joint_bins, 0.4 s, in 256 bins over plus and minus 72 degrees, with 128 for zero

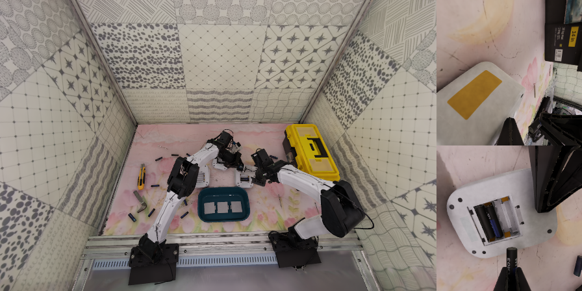R joints 25 84 50 -33 6 -45, 298 -182 81, 39 7 -92, 86 -38 34, 9. L joints -37 146 123 -44 50 -24, 367 -134 65, -27 -77 -58, -27 -52 81, 0. Camera -110 63 902, 60 -7 -80, -9 -100 2

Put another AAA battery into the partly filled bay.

127 135 130 131 125 120 0 128 128 128 128 128 128 0
